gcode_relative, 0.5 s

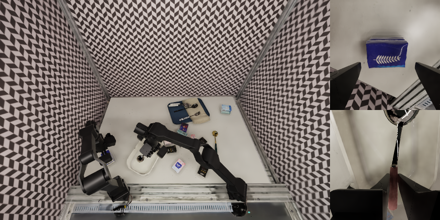R 230 154 100, 11 17 -98, 60 78 20, 10. L 194 433 93, -5 7 -100, -83 -55 0, 79. Camera -110 67 878, 63 0 -78, -1 -100 -1

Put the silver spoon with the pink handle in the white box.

T1 G91 G1 X1.3 Y-0.5 Z-18.4 A-1.0 B0.4 C0.1 S0.0
T2 G91 G1 X0.0 Y0.0 Z0.0 A0.0 B0.0 C0.0 S78.9
